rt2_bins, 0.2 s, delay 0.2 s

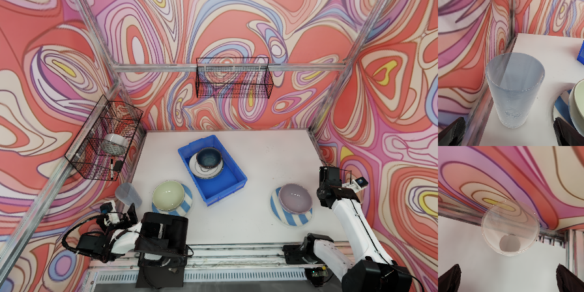R 185 -458 167, 20 -76 -61, -97 -26 1, 89. L 166 487 128, 94 19 -29, 20 -98 1, 90. Camera -128 66 890, 64 0 -77, -1 -100 -1

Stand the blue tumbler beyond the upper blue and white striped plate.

0 128 128 128 128 128 128 1 129 128 128 129 128 128 0
